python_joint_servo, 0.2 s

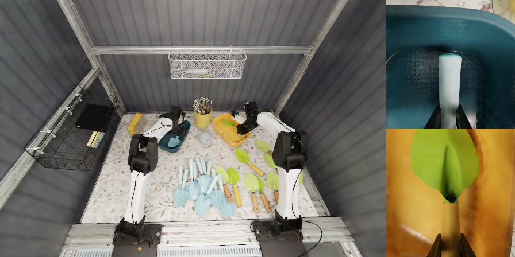R joints 4 132 111 -50 -6 -26, 523 -247 53, 30 14 -94, 52 -85 4, 23. L joints -16 138 116 -44 2 5, 539 142 32, 36 -15 -92, -38 -92 0, 20. Camera -49 60 799, 63 -1 -78, -2 -100 -1
right.servo_j([0.067, 2.312, 1.942, -0.874, -0.102, -0.461])
right.gripper.move(0.023)
left.servo_j([-0.279, 2.417, 2.022, -0.769, 0.040, 0.096])
left.gripper.move(0.020)

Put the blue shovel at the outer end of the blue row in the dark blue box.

right.servo_j([0.064, 2.325, 1.900, -0.844, -0.146, -0.478])
right.gripper.move(0.000)
left.servo_j([-0.272, 2.424, 2.014, -0.746, 0.065, 0.102])
left.gripper.move(0.000)
